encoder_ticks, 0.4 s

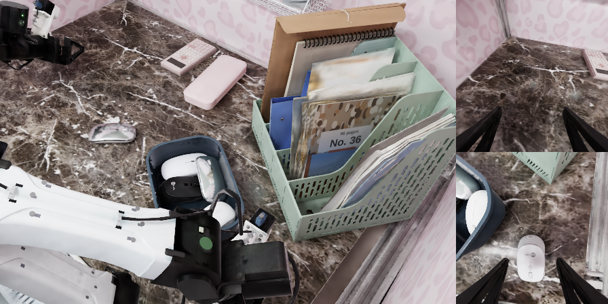R joints -49 63 34 -47 -23 -49, 178 -410 65, 43 9 -90, 7 -100 -7, 70. L joints 5 89 26 34 -6 -8, 389 354 76, 86 17 -48, 23 -97 7, 89. Camera -39 -567 691, 51 41 -75, 64 -77 1
1491,2761,2432,1508,1786,1490,70,2100,3064,2344,2440,1983,1960,89

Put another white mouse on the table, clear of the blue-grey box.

1965,2747,2557,1397,2075,2001,69,2100,3064,2344,2440,1983,1960,89
